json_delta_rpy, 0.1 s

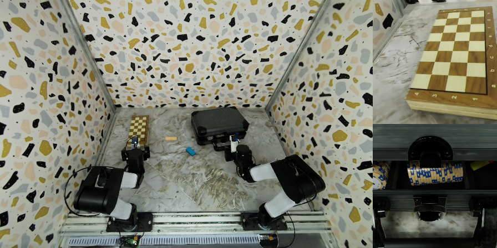R 372 -201 72, 88 15 -45, 17 -98 1, 45. L 352 336 100, 89 32 -32, 29 -95 -15, 98. Camera -136 69 877, 65 -2 -76, -1 -100 2

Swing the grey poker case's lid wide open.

{"right": {"position": {"x": 7.4, "y": 1.5, "z": 2.0}, "rotation": {"roll": 0.1, "pitch": -0.7, "yaw": 0.2}, "grip": 0.47}}
